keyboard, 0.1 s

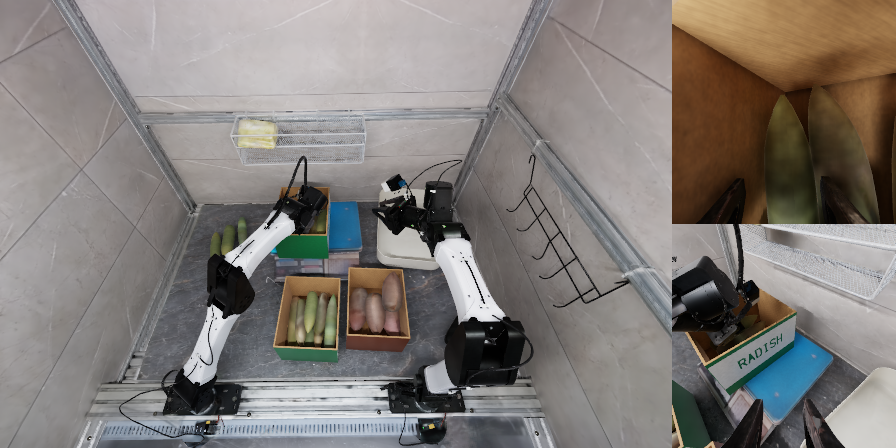R 117 590 535, -67 37 64, 69 0 73, 30. L -169 738 620, -37 71 60, 88 47 -1, 55. Camera 913, -1 78 63, 100 2 0

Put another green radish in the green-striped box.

R> x1 L> d1 r9 s1 i1 e1
